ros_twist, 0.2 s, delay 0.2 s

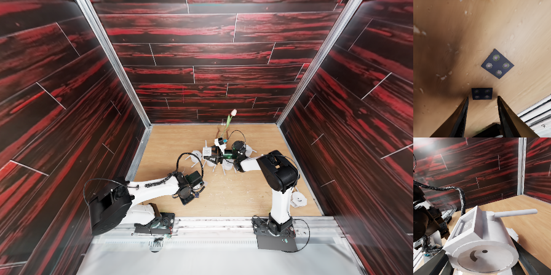R 330 45 160, 0 100 -1, 96 -1 -27, 72. L 118 156 18, 0 1 -100, -80 -60 0, 48. Camera -58 26 795, 63 4 -78, 5 -100 -1

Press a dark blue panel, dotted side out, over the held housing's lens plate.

right_twist: {linear: {x: 0.000, y: 0.000, z: 0.000}, angular: {x: 0.00, y: 0.00, z: 0.00}}
right_gripper: {position: 0.031}
left_twist: {linear: {x: 0.000, y: 0.000, z: 0.000}, angular: {x: 0.00, y: 0.00, z: 0.00}}
left_gripper: {position: 0.049}
